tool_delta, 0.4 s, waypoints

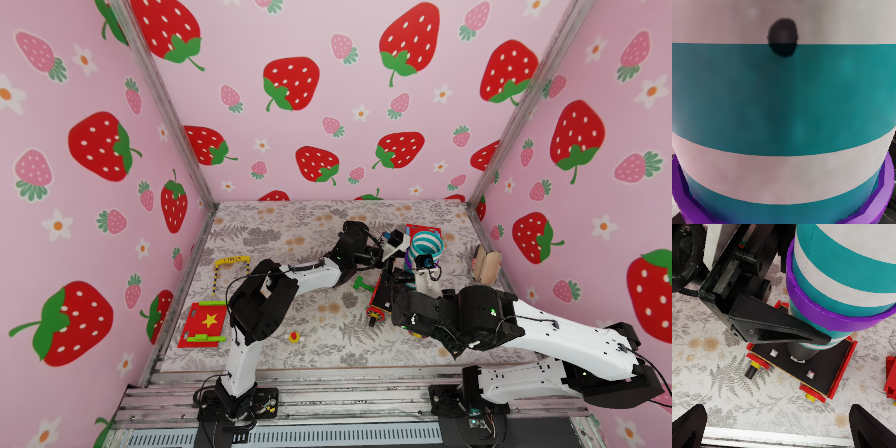R 193 592 297, -7 72 69, 99 -1 11, 96. L 224 617 403, 97 1 -25, -25 1 -97, 73. Camera 863, 1 74 67, 100 -1 0

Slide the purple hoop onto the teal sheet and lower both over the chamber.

R500500500500500500501 L491500500501500499495
